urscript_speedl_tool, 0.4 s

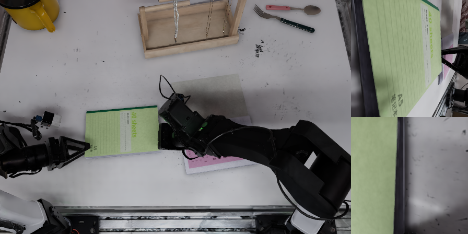R -39 838 246, -48 86 18, 88 48 8, 0. L -257 808 208, 84 46 29, 47 -88 4, 50. Camera 852, -1 94 35, 100 1 0

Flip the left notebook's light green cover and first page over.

speedl(in_tool([0.000, 0.000, 0.000, 0.00, 0.00, 0.01]), a=5) # right
rq_move(255) # right
speedl(in_tool([0.004, 0.029, 0.007, -0.01, -0.06, 0.03]), a=5) # left
rq_move(113) # left
